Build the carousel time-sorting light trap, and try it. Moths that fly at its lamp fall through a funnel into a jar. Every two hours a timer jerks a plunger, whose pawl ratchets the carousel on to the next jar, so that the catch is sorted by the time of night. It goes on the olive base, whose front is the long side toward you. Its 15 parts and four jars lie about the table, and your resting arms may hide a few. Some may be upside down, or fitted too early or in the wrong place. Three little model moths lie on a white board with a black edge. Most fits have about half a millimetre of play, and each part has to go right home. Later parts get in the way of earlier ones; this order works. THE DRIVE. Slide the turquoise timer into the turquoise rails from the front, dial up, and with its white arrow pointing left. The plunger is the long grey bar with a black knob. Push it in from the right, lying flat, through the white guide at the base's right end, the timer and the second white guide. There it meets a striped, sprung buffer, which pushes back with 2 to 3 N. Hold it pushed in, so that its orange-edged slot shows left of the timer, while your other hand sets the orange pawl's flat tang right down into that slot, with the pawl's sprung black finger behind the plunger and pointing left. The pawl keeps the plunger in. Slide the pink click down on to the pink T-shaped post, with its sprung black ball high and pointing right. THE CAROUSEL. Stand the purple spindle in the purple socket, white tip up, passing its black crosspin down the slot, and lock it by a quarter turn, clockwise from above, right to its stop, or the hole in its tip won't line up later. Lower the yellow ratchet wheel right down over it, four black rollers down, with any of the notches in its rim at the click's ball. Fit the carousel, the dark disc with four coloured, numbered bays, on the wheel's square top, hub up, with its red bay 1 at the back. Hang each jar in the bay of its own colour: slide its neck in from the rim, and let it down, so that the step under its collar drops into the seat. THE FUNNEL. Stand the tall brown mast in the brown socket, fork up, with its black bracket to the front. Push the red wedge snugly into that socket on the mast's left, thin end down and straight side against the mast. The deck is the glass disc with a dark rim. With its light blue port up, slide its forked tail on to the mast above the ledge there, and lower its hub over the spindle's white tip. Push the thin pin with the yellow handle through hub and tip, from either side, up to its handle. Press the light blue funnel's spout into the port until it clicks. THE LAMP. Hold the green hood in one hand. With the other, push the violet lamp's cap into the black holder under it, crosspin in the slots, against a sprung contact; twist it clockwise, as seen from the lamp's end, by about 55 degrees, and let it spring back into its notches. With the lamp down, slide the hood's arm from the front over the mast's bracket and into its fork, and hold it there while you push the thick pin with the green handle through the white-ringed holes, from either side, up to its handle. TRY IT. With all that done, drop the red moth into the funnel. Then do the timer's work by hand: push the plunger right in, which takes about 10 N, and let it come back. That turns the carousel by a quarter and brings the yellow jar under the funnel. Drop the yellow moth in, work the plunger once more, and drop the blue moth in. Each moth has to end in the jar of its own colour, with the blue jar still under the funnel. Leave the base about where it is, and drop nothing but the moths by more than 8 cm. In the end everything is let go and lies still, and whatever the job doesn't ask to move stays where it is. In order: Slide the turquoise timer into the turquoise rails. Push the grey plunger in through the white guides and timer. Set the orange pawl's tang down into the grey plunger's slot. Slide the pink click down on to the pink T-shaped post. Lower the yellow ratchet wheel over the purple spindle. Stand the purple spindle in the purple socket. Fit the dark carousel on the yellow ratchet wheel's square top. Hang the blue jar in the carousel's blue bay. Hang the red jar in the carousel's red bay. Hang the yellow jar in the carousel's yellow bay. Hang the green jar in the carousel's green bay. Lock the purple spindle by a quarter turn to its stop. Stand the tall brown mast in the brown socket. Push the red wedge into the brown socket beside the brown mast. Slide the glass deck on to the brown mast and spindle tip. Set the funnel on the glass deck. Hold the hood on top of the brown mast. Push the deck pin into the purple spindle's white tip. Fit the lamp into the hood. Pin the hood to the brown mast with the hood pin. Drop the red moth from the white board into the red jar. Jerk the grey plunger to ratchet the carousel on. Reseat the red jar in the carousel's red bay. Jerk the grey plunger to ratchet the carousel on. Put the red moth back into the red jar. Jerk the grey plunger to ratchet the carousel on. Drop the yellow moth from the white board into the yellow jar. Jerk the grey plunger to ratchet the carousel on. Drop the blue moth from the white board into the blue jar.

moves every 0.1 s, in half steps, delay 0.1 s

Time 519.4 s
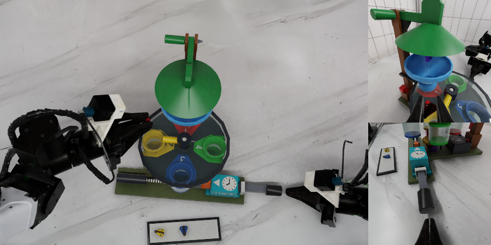C566 R560709303412541524527500596000 L490668327589510544545494411014

L507436505526506482500
L508436499524506484500
L507436495522504487500
L505442493521504489500
L505448493517504492500
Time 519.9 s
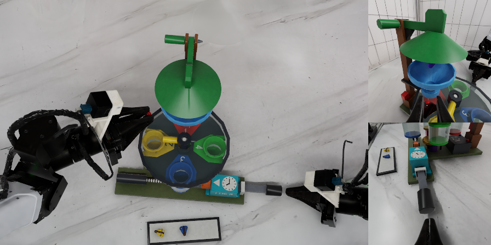C566 R560709303412541525527500596000 L490666328589505544545495411014

L505450493517504492500
L505454495515504492500
L503458495515504494500
L504468497511502494500
L504478499508502497500
